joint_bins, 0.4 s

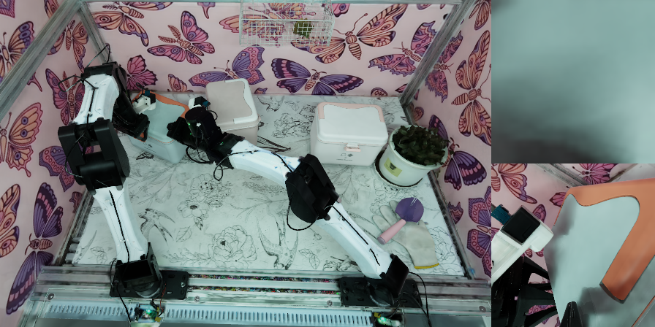R joints 55 151 134 1 1 61, 427 294 167, 56 78 -28, 23 -48 -85, 0. L joints 14 122 114 -78 3 40, 416 403 132, 7 -3 -100, -43 -90 0, 42. Camera -161 37 842, 56 3 -83, 4 -100 -1

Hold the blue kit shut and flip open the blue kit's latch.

128 128 128 128 128 128 0 142 91 67 185 163 137 0
